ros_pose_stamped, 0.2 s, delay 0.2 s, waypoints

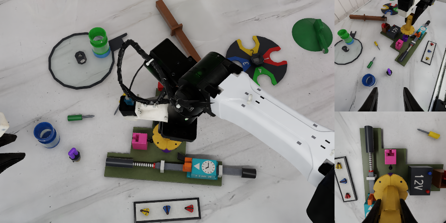R 273 2 134, 2 25 -97, 100 -9 0, 26. L 200 282 224, 42 -67 -62, -85 -53 0, 34. Camera -10 16 853, 41 -1 -91, -1 -100 1
right_pose: {position: {x: 0.2727, y: 0.0019, z: 0.1343}, orientation: {x: -0.732, y: -0.669, z: -0.096, w: 0.087}}
right_gripper: {position: 0.0259}
left_pose: {position: {x: 0.1995, y: 0.2825, z: 0.2243}, orientation: {x: 0.785, y: -0.438, z: 0.384, w: 0.212}}
left_gripper: {position: 0.0339}

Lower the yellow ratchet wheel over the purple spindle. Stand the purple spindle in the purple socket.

right_pose: {position: {x: 0.2729, y: 0.0020, z: 0.1192}, orientation: {x: -0.730, y: -0.671, z: -0.095, w: 0.086}}
right_gripper: {position: 0.0000}
left_pose: {position: {x: 0.1994, y: 0.2826, z: 0.2239}, orientation: {x: 0.787, y: -0.436, z: 0.384, w: 0.209}}
left_gripper: {position: 0.0345}
